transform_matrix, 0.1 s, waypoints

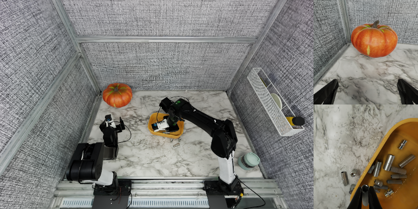R 295 -4 119, -3 18 -98, 96 29 3, 11. L 366 350 124, 96 23 -18, 23 -97 0, 92. Camera -109 66 872, 63 0 -78, 0 -100 0
right matrix: -0.291 0.956 -0.030 0.295 0.939 0.292 0.184 -0.004 0.185 0.025 -0.982 0.119; gripper: 0.011
left matrix: 0.175 0.234 0.956 0.366 0.039 -0.972 0.231 0.350 0.984 -0.003 -0.179 0.124; gripper: 0.092

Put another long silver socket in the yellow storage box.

right matrix: -0.166 0.984 -0.059 0.343 0.889 0.175 0.422 0.040 0.426 0.017 -0.905 0.099; gripper: 0.000
